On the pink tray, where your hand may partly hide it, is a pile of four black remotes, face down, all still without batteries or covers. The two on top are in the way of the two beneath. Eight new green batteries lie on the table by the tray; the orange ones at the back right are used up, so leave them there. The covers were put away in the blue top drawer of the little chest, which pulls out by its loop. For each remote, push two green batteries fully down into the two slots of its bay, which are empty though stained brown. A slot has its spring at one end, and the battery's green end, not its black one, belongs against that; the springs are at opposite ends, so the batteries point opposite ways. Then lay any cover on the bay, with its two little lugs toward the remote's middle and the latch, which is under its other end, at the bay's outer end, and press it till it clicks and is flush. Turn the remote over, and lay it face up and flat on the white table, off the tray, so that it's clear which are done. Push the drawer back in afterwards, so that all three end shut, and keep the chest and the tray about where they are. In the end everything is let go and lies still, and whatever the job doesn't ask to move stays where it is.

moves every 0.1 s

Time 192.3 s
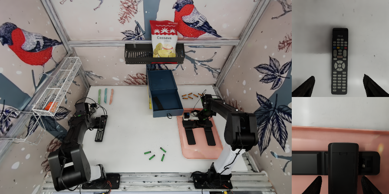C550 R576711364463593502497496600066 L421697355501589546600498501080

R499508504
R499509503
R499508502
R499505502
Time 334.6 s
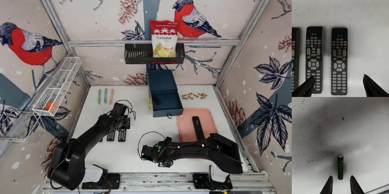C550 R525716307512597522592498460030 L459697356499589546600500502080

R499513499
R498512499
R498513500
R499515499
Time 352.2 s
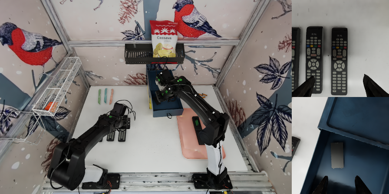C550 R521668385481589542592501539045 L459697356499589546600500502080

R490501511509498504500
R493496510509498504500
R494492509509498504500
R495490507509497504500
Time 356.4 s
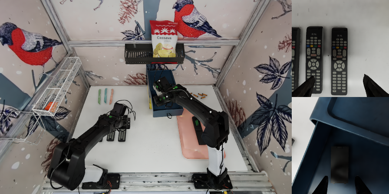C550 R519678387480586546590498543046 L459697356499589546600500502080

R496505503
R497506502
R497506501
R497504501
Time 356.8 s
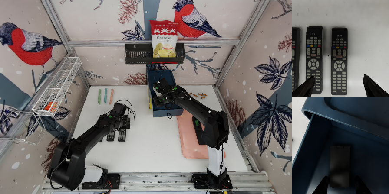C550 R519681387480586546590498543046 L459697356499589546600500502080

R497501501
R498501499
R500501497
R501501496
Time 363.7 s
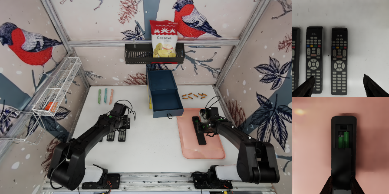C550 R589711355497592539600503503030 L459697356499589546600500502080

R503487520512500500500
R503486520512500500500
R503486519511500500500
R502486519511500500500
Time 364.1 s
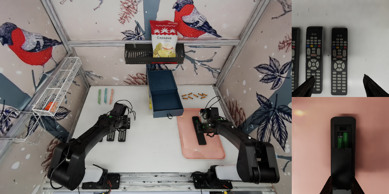C550 R589711356497592539600502503030 L459697356499589546600500502080

R502486519511500500500
R502487517510500500500
R501490514508500500500
R500494510506500500500
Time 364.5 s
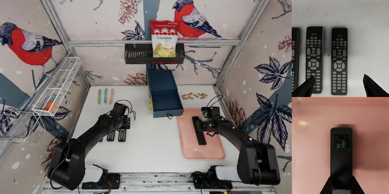C550 R590708359497589546600502503030 L459697356499589546600500502080

R500497506503500500500
R500499502
hold
hold
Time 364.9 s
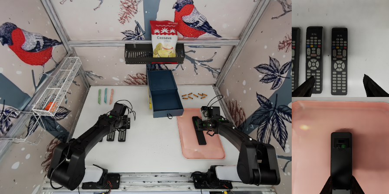C550 R590708361497588548600502503030 L459697356499589546600500502080

hold
R499501502
R499502505
R498503508
R498503509
R499502511
R499500514500500499500
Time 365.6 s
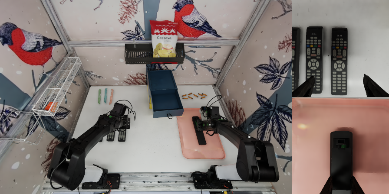C550 R590709361497588547600502503030 L459697356499589546600500502080

R498498516
R498499515
R498502512
R499505509
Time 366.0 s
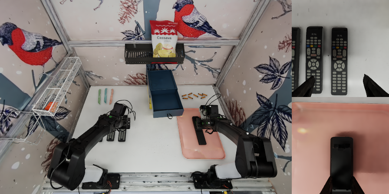C550 R590710364497588547600502503030 L459697356499589546600500502080

R499507507
R499508506
R499510504
R499513502
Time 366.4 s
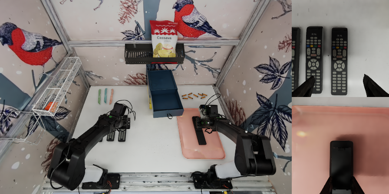C550 R590711366497587549600502503030 L459697356499589546600500502080

R499512500
R499510499
R499507500
R499506499
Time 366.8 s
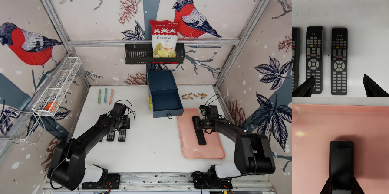C550 R590712366497587549600502503030 L459697356499589546600500502080

R499507499
R499507498
R499506498
R500503499
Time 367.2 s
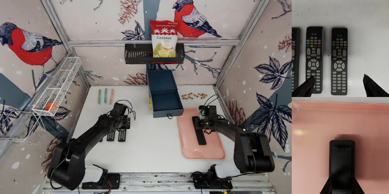C550 R589713366497588548600501504030 L459697356499589546600500502080

R500502499
hold
hold
hold
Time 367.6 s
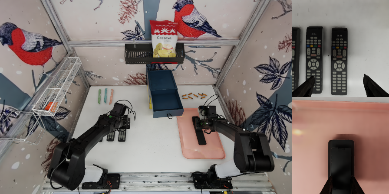C550 R589713366498588548600501503030 L459697356499589546600500502080

hold
hold
R499500499500500500514
R500500499500500500513
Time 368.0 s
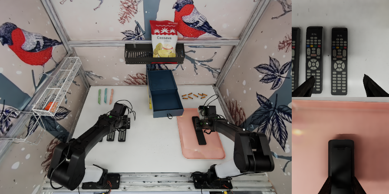C550 R589714366498588547600501503038 L459697356499589546600500502080

R500500500500500500508
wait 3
R501496501
R501493501
R501493501
R501490501
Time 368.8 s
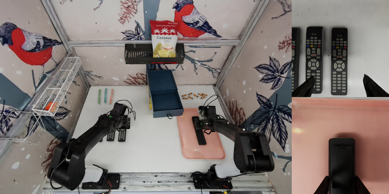C550 R589714365498588547600501503042 L459697356499589546600500502080

R501486502
R501485503
R501485506496500499500
R501487508490500499500
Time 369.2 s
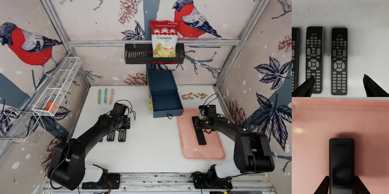C550 R589712366498589545600501503042 L459697356499589546600500502080

R500490507490500499500
R500497502485499499500
R499502495481499498500
R500501496484499498500
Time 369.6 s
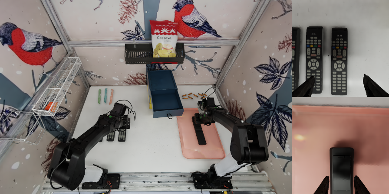C550 R589710371498594534600501503042 L459697356499589546600500502080

R500499496483499498500
R500499493480499498500
R500499495484499498500
R500500491489499498460
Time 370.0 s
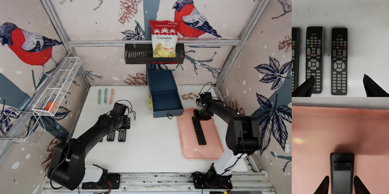C550 R589710373498597522600501504031 L459697356499589546600500502080

R501500485492500499460
R501499489494500499480
R501498493496500499500
R501498496
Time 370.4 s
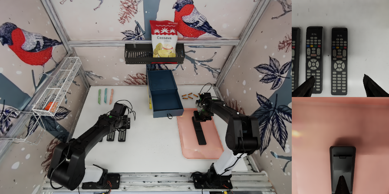C550 R589710370499598517600500504000 L459697356499589546600500502080

R501498498
R500501500
R500506500
R500508500
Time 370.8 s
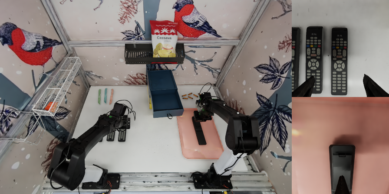C550 R589710370499599516600500504000 L459697356499589546600500502080

R500510500
R500512500
R500513500
R500514499
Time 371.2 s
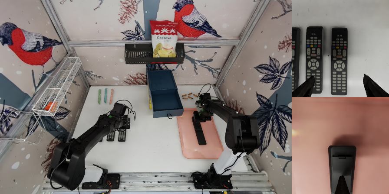C550 R589712369500599516600500504000 L459697356499589546600500502080

R500514500
R500513500
R500514499
R500514497499500500500
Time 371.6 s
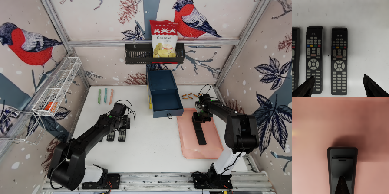C550 R589714370500599516600500504000 L459697356499589546600500502080

R500515496
R500515494498500500500
R500515493497500500500
R500517492497500500500
R500519490496500500500
R500522489495500500500
R500500500500500500500
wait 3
R500496500500500500540
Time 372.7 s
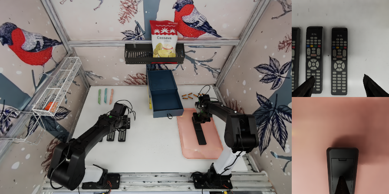C550 R589715369500599516600500504007 L459697356499589546600500502080

R500491500500500500540
R500487499500500500526
R500483500
R501485493505500500527
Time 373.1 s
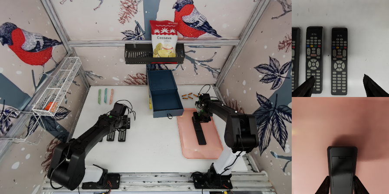C550 R589713369500599514600500504046 L459697356499589546600500502080

R501488486510500500527
R502493482512499500514
R502498486513499501500
R502505498512499501500
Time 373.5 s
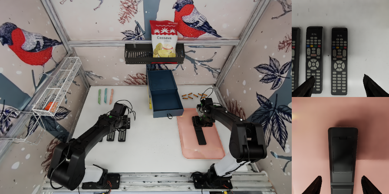C550 R589712362500598520600500504066 L459697356499589546600500502080

R502509503510499501500
R501508507509499500500
R502506508508499500500
R502505508507499500500
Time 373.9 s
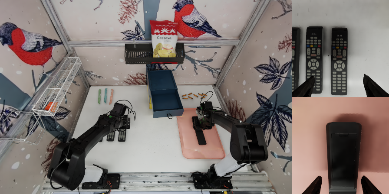C550 R589716361499597524600500504066 L459697356499589546600500502080

R501505508506499500500
R501507506505499500500
R501509504504499500500
R502510503
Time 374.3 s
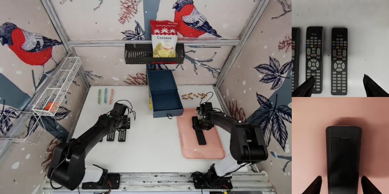C550 R589718362499596527600500504066 L459697356499589546600500502080

R502508502
R501505503
R501503502
R501503502
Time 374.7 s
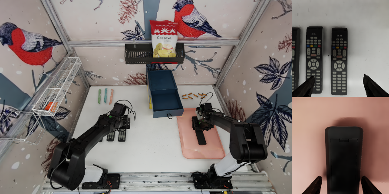C550 R589718362499596528600499504066 L459697356499589546600500502080

R501504501
R501504501
R501503500
R502501501
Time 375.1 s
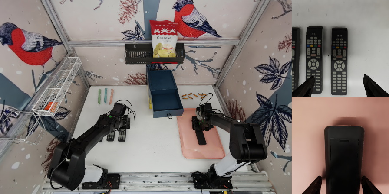C550 R589719362499596528600499504066 L459697356499589546600500502080

hold
hold
hold
hold
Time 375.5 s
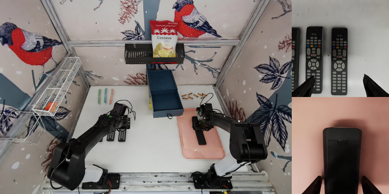C550 R589719363500596529600499505066 L459697356499589546600500502080

hold
R499500499499500501464
R499500499499500501464
R499500499499500501481
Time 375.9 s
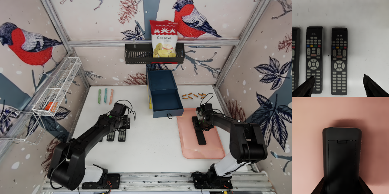C550 R590719363500596529600499505048 L459697356499589546600500502080

R499500499499500501483
R499500499499500500483
R499500499499500500483
R499493499 L503497497500500498511
R499485499499500501490 L506494494500500495511
